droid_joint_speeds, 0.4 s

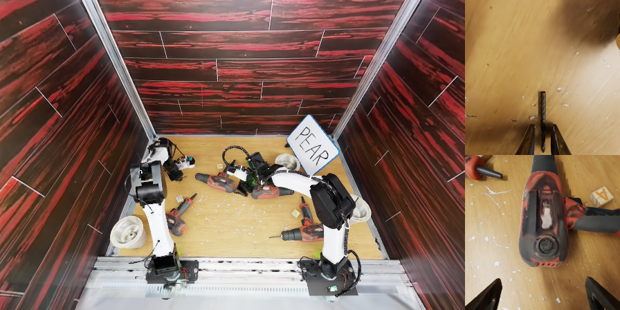R joints 37 112 77 -18 -20 -26, 351 40 80, 22 60 -77, 94 -34 1, 83. L joints 9 128 96 -56 10 69, 430 350 14, 7 -15 -99, -86 -51 2, 14. Camera -134 62 897, 63 0 -78, 0 -100 -1

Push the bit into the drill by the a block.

[0.00, 0.00, 0.00, 0.00, 0.00, 0.00, 0.11, 0.00, 0.00, -0.01, 0.00, 0.00, 0.00, 0.85]
